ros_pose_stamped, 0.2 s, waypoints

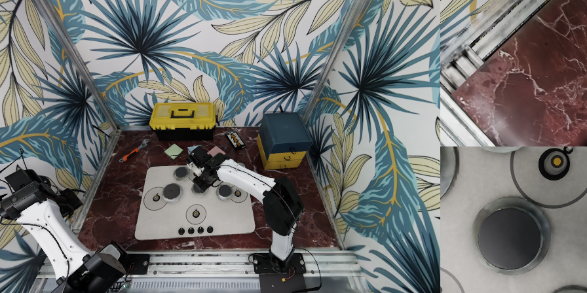R 292 -2 121, 23 24 -94, 73 -68 1, 51. L 135 447 228, 26 27 -93, 73 -69 0, 52. Camera -113 -64 888, 62 -1 -78, -1 -100 1
right_pose: {position: {x: 0.2921, y: -0.0017, z: 0.1209}, orientation: {x: -0.904, y: -0.392, z: -0.155, w: 0.064}}
right_gripper: {position: 0.0508}
left_pose: {position: {x: 0.1351, y: 0.4474, z: 0.2278}, orientation: {x: -0.901, y: -0.388, z: -0.175, w: 0.076}}
left_gripper: {position: 0.0516}

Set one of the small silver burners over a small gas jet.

right_pose: {position: {x: 0.3045, y: 0.0127, z: 0.0983}, orientation: {x: -0.903, y: -0.392, z: -0.160, w: 0.068}}
right_gripper: {position: 0.0763}
left_pose: {position: {x: 0.1353, y: 0.4476, z: 0.2276}, orientation: {x: -0.901, y: -0.389, z: -0.176, w: 0.077}}
left_gripper: {position: 0.0522}
